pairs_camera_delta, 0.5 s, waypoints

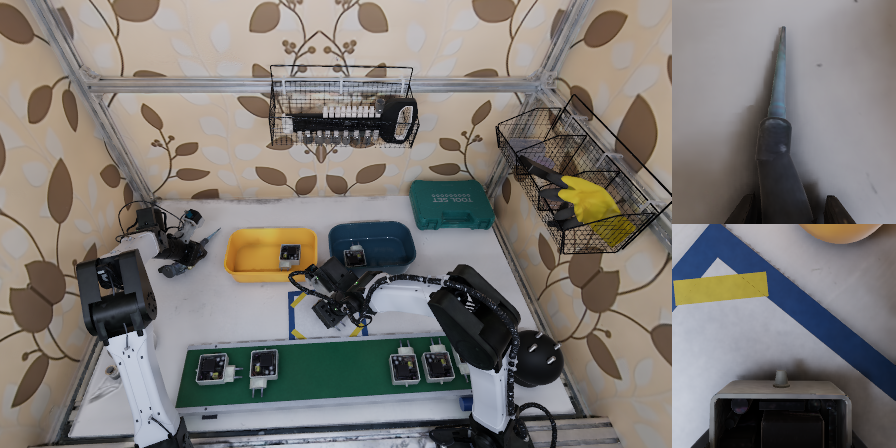R -20 222 924, -32 34 89, 71 -53 46, 59. L -411 82 1042, 25 14 96, 91 30 -28, 38. Camera 867, 2 -65 -76

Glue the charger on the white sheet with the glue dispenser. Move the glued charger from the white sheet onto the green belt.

R: position x=+0 y=+2 z=+1 rotation rx=-0.4 ry=+0.3 rz=-0.3 grip=-41 | L: position x=+54 y=-26 z=-128 rotation rx=+5.1 ry=+9.4 rz=+22.8 grip=-38
